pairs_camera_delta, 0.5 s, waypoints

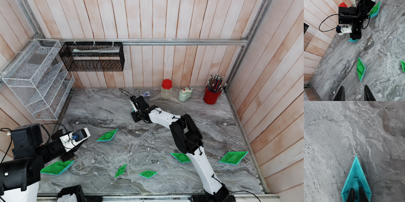R -94 84 1069, -35 9 93, 84 -41 35, 8. L -264 138 645, 48 -18 86, 48 87 -9, 22. Camera 901, -1 -65 -76

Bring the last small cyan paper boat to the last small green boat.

R: position x=+6 y=-5 z=+4 rotation rx=+1.3 ry=+1.4 rz=+1.7 grip=-2 | L: position x=+0 y=+0 z=+0 rotation rx=+0.1 ry=-0.1 rz=+0.0 grip=+1
